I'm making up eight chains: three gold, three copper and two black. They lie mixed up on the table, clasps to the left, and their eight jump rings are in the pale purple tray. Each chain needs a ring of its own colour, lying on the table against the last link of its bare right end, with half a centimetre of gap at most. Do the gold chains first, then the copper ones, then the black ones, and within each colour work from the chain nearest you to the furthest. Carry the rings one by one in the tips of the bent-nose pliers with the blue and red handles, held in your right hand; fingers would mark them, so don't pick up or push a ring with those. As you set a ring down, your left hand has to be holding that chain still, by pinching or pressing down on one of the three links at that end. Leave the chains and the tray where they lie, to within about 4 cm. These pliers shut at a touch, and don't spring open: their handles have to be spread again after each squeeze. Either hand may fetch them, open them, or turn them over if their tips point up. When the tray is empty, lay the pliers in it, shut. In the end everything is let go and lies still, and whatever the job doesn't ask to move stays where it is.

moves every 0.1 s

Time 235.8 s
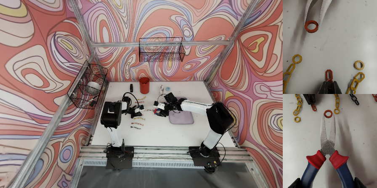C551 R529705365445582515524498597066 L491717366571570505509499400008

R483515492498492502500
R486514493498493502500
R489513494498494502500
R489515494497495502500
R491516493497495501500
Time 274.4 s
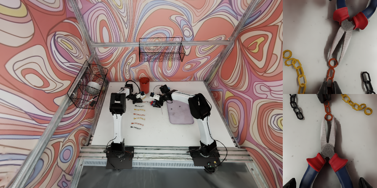C551 R523714395443581516527499596078 L493717403571570505510498400009

R501500498499500500504
R501499498
R500483500502500502500
R499467503506500503500
R498455504507500504500
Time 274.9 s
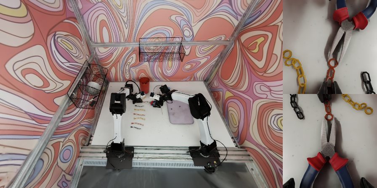C551 R523714395443581516527500596082 L493717403571570505510498400009

R498445504509500505500
R503451502506500503500
R509464498501501500500
R515481494496501496494
R518491490493502494494
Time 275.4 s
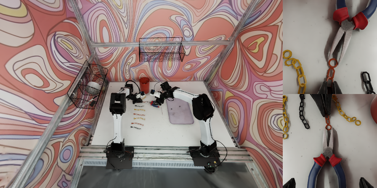C551 R524704395443580517527499596078 L493717403571570505510498400009

R516496492496501496489
R512500496498501497489
R509502498501501498489
R507506499501501499489
R507510499501500499489
